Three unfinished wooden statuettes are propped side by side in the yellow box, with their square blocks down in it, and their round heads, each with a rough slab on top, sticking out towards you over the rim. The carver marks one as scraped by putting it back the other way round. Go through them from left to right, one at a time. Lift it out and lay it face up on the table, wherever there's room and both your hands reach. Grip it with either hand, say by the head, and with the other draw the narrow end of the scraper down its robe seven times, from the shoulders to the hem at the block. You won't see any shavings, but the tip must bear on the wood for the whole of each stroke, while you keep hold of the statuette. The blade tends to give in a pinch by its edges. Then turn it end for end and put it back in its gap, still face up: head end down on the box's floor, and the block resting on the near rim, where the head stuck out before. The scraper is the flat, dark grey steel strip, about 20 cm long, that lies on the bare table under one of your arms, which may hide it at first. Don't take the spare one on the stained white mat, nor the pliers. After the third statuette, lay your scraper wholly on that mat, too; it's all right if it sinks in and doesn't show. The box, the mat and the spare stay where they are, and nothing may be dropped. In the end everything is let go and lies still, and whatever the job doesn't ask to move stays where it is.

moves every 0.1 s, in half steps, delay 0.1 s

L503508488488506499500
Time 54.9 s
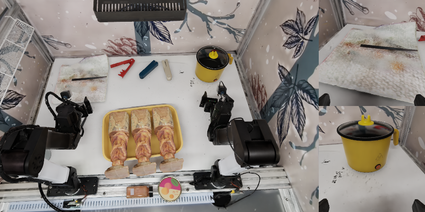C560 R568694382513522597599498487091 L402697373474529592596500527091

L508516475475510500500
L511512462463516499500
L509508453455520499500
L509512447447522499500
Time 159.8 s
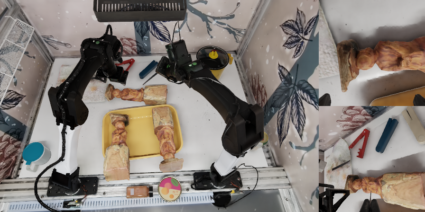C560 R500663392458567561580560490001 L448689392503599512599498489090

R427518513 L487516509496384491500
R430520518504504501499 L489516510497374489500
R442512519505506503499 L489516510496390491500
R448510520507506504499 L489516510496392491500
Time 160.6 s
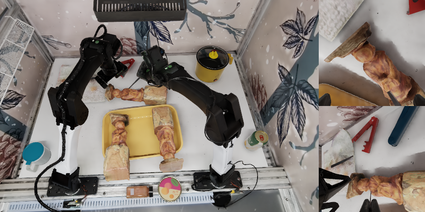C560 R481672393458569559581558491001 L449688393504599513566488574090

R478496513505506503499 L488524507494442499500
R481496512506504501499 L486524507494444499500
R479496511506504501499 L486524507494442499500
R477498509506502501499 L486526507494442499500
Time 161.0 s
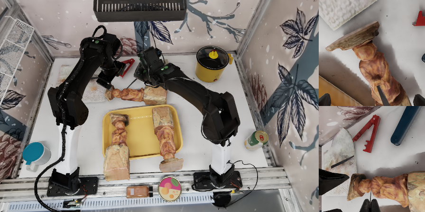C560 R478674394458568559581558491001 L449687393504599513545487589090

R477500509 L486526507494444499500
R477498511 L486526507494444499500
R481496512504504501499 L486526507496454501500
R485492511504504501499 L486526507496466501500
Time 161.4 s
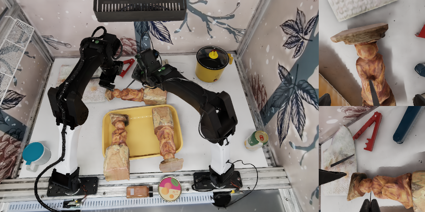C560 R475676394457569559581558492001 L449687393504599512520487597090

R492490508504504501499 L486526507495478503500
R494492507 L486526507495486503500
R495494505 L486526505497490505500
R495494505 L485526504497492505500
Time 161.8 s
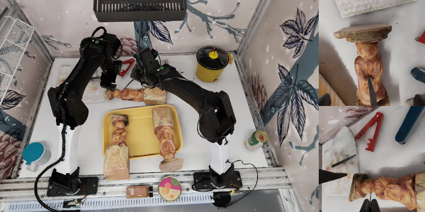C560 R475675394457568559581558492001 L449687393504599512514487598090

R497496505 L486524505497492505500
R499500504 L486518505497496505500
L490514506
L495514503
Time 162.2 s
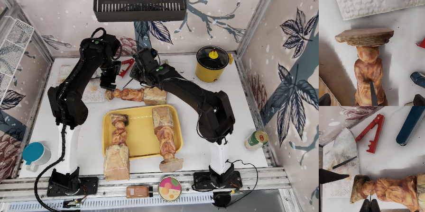C560 R474675395458567561581558491001 L447689393502599512511488599090

L500508502
hold
hold
hold
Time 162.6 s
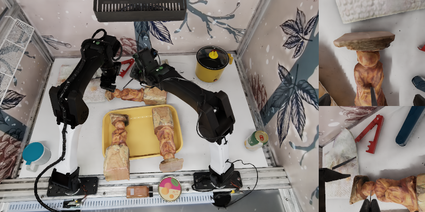C560 R474675395458567561581558491001 L447691394501599511511489599090

hold
hold
hold
hold
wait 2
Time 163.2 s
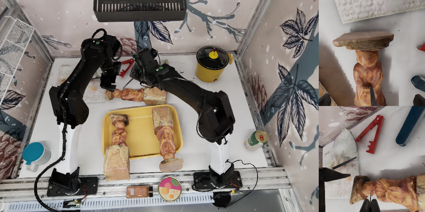C560 R474675395458567561581558491001 L447690394501599511511489599090

hold
hold
R498502500500498500499 L503530503500498500488
R498504500500496500499 L502560507500496500488
R499504498 L504570509500494500493
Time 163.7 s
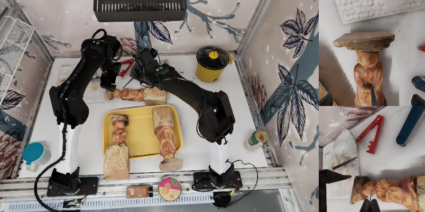C560 R474675395458567561581558491001 L447693393500600509511491599082

R499508498 L505566520507494498492
R501510496500494500499 L509554531512494495492
R501512496500494498499 L508558527511494497500
R503514495499494498499 L508542525511494497500
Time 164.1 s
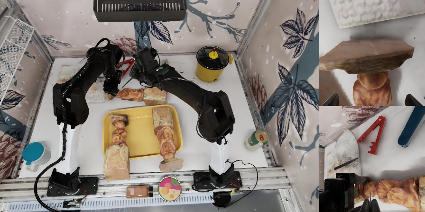C560 R474674395457566561580559492001 L447704394500600508510492599071

R503510497499494498499 L504540515507496498500
R503510497 L502536509502496499500
R505510497 L500538502
R505510497 L500536498
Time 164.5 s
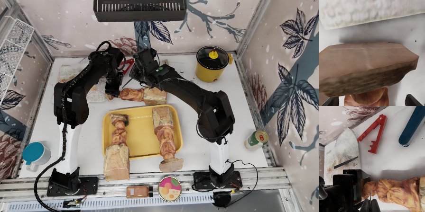C560 R473675395456566561581559494001 L447710395500600510509490599071

R505510497 L499534498498498500500
R503506497 L499530498
L499528498498498500500
L499530496
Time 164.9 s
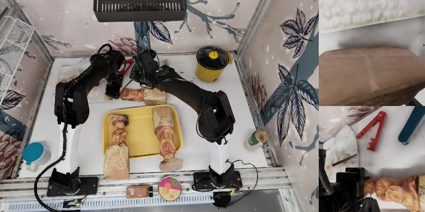C560 R473676394456567559581558495001 L447713395500600509509491599071

R502496500 L499524498
R502496500 L499520498
R502496500 L499516498
R502496500 L499512498
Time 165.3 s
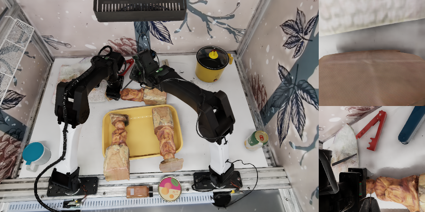C560 R473676394456567559581558495001 L447715394500600508509492599071

R502496500 L499512498
R502496500 L499512496
R502496500 L499508498
R502496500 L500504500
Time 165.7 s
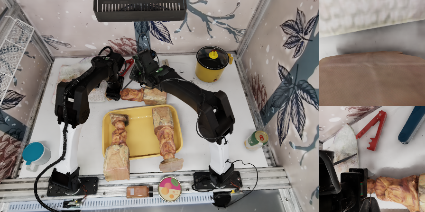C560 R473676394456567559581558495001 L447716394500600508509492599071

R502496500
hold
hold
hold
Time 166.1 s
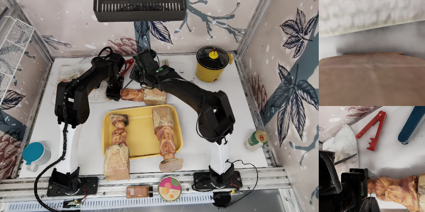C560 R473676394456567559581558495001 L447716394500600508508492599071

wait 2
L499500498498500500460
L498500500498500501460
L499500498498500501460
L499500498498500501460
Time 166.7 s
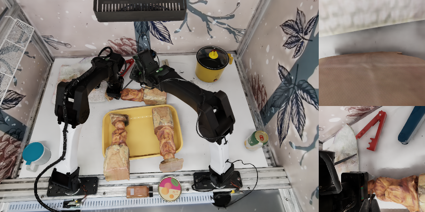C560 R473676394456567559581558495001 L447716394500600509508491599052

L499500498498500501460
R493512502
R485526503501500502499
R493538502
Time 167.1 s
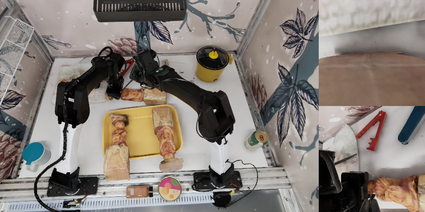C560 R473677394456567559581558495001 L447716394500600508508492599052

R501550502
R516538502
R522516501501498502499
R542510498
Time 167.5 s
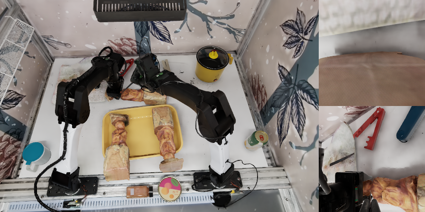C560 R474681394454566560580560495001 L447716394500600508508492599052

R555508495
R561506494499498496499
R562506492499496494499
R560508492499496496499
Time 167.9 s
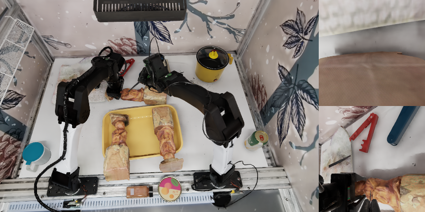C560 R483681394454565561579560495001 L447716394500600508508492599052

R558510491499494496499
R556516489497494495499
R554516490497494495499
R551514486495496495499
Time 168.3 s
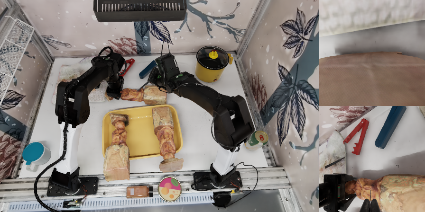C560 R493680394455566561580560494001 L447716394500600508508492599052

R551510484493496494499
R532486487492500492499
R514466491492502492499
R472466495494502492500
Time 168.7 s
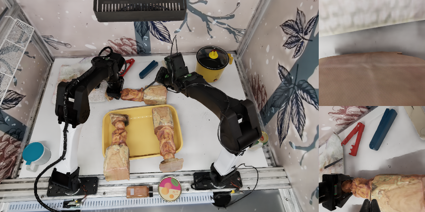C560 R500678393455566560580560493001 L447716394500600508508492599052

R443466505497502495500
R427484505499502498500
R414516506495502495499
R416536506491504494500
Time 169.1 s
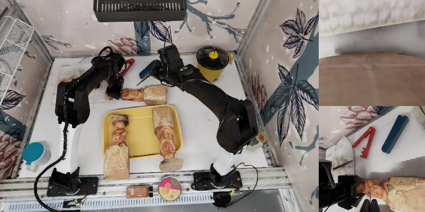C560 R492668394455564562579561495001 L447716394500600508508492599052

R413536510493504494499
R418536509497502497499
R424536508
R440546510500500500500
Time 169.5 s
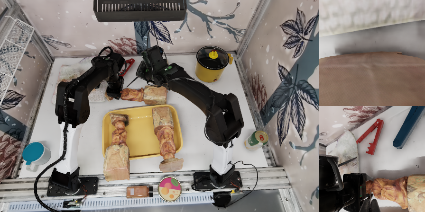C560 R479672394455566561580559495001 L447716394500600508508492599052

R452552513
R477556509
R495562505500500498500
R511556497
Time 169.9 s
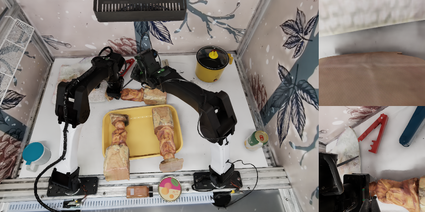C560 R474677395455565561580560495001 L447716394500600508508492599052

R521536497497498497500
R531512499
R550508496
R561506494
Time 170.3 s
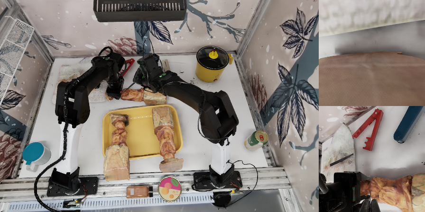C560 R477681394454566560580560495001 L447716394500600508508492599052

R562506492499496494500
R560508492499496494500
R558510491499494496500
R558516489497494495500
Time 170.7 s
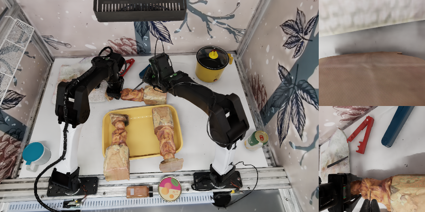C560 R489680394455566561580560494001 L447716394500600508508492599052

R556516489497494495500
R553514486495496495500
R551510484493496494500
R530486487494500492500
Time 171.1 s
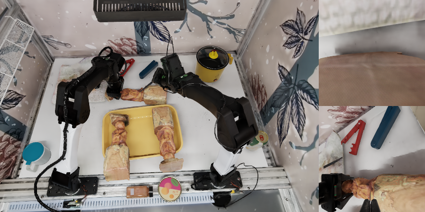C560 R497680393455566560580560494001 L447716394500600508508492599052

R513470489492502492500
R500474492492502492500
R484476498495500495500
R467490498497498495500
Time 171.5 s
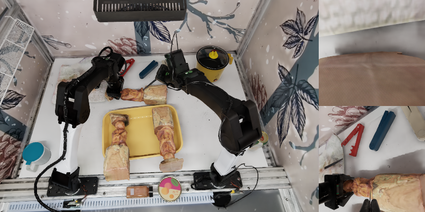C560 R500675393457567560580559492001 L447716394500600508508492599052

R457498498
R456504502499498498500
R464514504
R472516506
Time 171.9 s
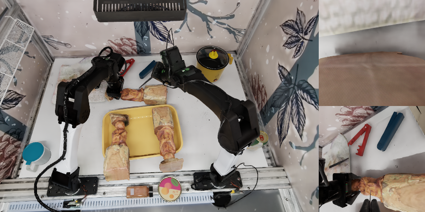C560 R496671393455566561580559495001 L447716394500600508508492599052

R471512507
R469508507
R470510505497500497500
R472512504
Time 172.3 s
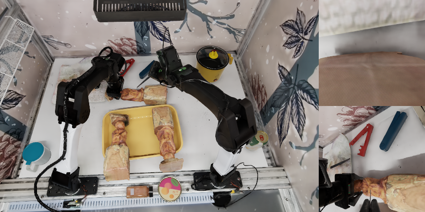C560 R493670393456566561580559495001 L447716394500600508508492599052

R479516503
R483518502
R487518503
R487518503
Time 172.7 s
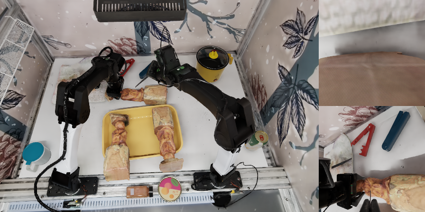C560 R491670393456566561580559495001 L447716394500600508508492599052

R485518503
R485518503
R489516502
R494510499
hold
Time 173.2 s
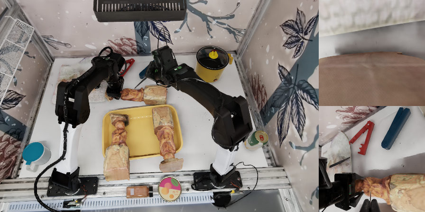C560 R490672394456567560581558494001 L447716394500600508508492599052

hold
hold
hold
hold
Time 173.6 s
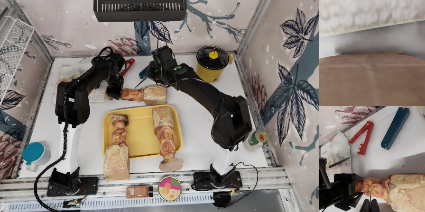C560 R490672394457568560581558493001 L447716394500600508508492599052

hold
R470508503
R443516507
R445516505
R441520506501502502500
R439514512503504503500
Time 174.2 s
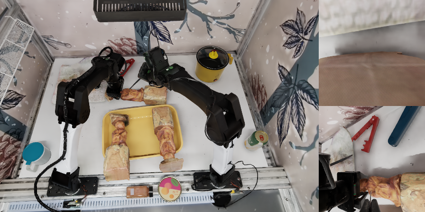C560 R482674393456568558582557494001 L447716394500600508508492599052

R448502518505506505500
R455512516507502506499
R472522512505502505499
R495532511505502503500
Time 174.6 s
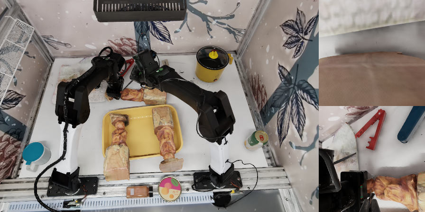C560 R473677394456568559581558495001 L447716394500600508508492599052

R509546506
R525542500500500500499
R535522498500498500499
R553508494
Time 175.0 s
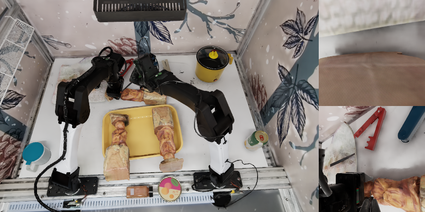C560 R472682395454566560580560495001 L447716394500600508508492599052

R570504492
R580502491498498493499
R582502491498498493499
R581504489499496494499
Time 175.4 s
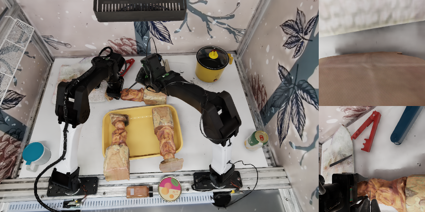C560 R480681395454565560579561495001 L447716394500600508508492599052

R579506486499496494499
R578510486498496493499
R578516486498496493499
R575512481496496493499
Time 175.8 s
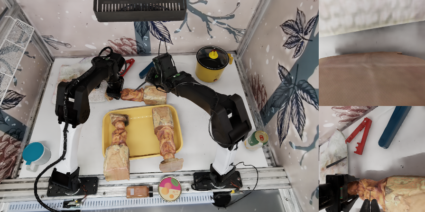C560 R490681395454565561579560495001 L447716394500600508508492599052

R572510476492498492499
R548484481492500492499
R527458482492502492499
R490456489496502493499
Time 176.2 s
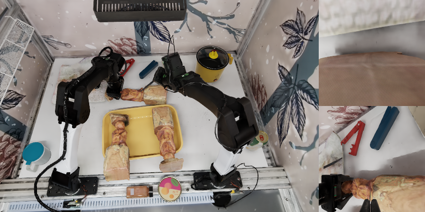C560 R498679394455567559580559493001 L447716394500600508508492599052

R459456500501504496499
R444472503
R430504501496502499499
R431522504495504497499
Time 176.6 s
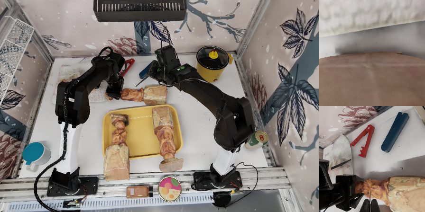C560 R490670394456566561580559495001 L447716394500600508508492599052

R430522508496504499499
R430520508500502500499
R437520507501500502499
R454528510
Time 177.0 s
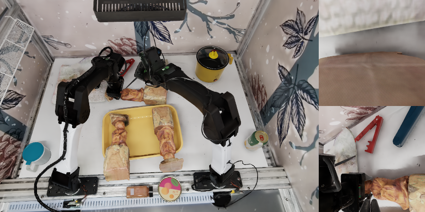C560 R477674394456567559581558494001 L447716394500600508508492599052

R466534512505502503500
R491538510505502503500
R508540508
R527534500502500500499
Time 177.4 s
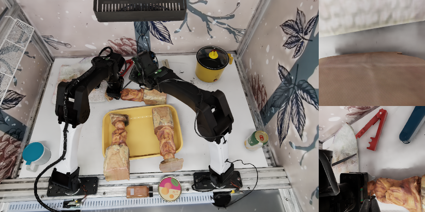C560 R472680395455567559581558495001 L447716394500600508508492599052

R537516501
R555506495
R572504493497498495499
R582502493498498493499
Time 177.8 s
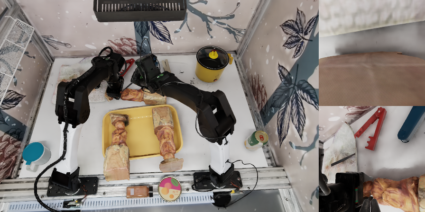C560 R474682394453565560579561496001 L447716394500600508508492599052

R584502492498498493499
R581504487498496493499
R578506486498496493499
R578510486498496493499
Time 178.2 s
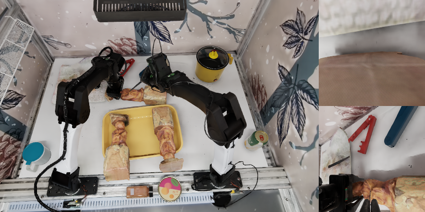C560 R485681395454565560579561495001 L447716394500600508508492599052

R576516483498496493499
R575514479496496493499
R574510477492496492499
R548482481492500492499
